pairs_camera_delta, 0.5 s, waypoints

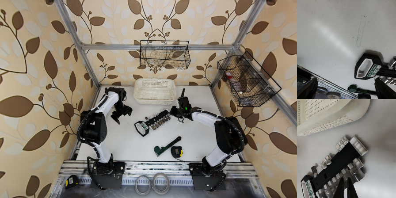R 175 103 943, -40 10 91, 86 38 33, 4. L -173 140 864, 11 74 67, 69 -54 48, 89. Camera 890, -1 -62 -78

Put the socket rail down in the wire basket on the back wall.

R: position x=+10 y=+12 z=+6 rotation rx=-11.5 ry=+1.4 rz=+10.2 grip=-1 | L: position x=-78 y=-4 z=-26 rotation rx=+4.9 ry=-2.1 rz=+3.6 grip=+1
